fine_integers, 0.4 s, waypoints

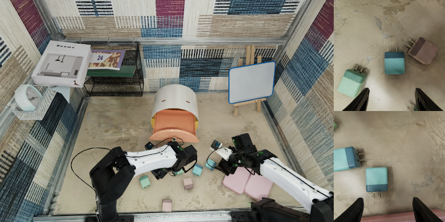R 238 -193 68, 36 35 -87, 78 -63 7, 73. L 226 104 70, 35 38 -85, 72 -70 -1, 66. Camera -117 74 885, 63 -2 -77, -3 -100 0
23844,-19276,6829,-25965,-12703,-7382,7316,22640,10359,6990,-26074,-10936,-7220,6626

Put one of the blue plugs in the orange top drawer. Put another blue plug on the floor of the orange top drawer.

22788,-17887,5865,-25146,-12640,-6884,7354,23686,11418,6174,-25864,-11312,-7402,6694
